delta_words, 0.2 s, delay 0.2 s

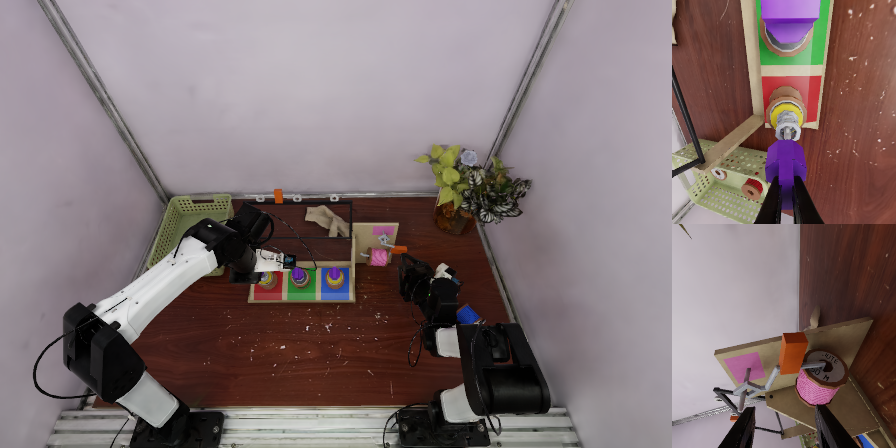R 177 762 483, -31 19 93, -6 97 -22, 42. L -215 711 437, 0 94 34, 0 34 -94, 8. Camera 900, -1 77 63, 100 1 0

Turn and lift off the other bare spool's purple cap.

R left 37 up 8 near 9 tipnear 7 ccw 10 tipright 16 open 1 L left 38 down 50 near 28 tipnear 14 ccw 5 tipright 1 close 8
